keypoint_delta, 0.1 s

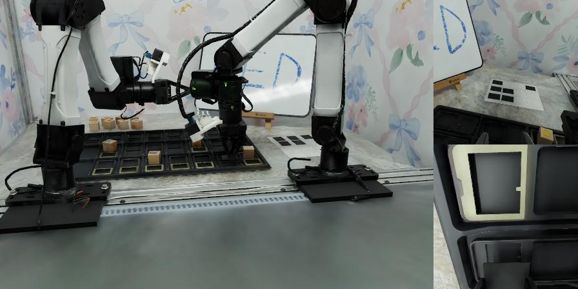R 36 336 912, 2 100 1, -13 -1 99, 30. L -88 196 1042, 97 1 26, 25 -17 -95, 27. Camera 373, 0 32 95, 100 0 0

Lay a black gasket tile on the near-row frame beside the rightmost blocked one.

R498510498496500504497501492 L490494508501487480506479491
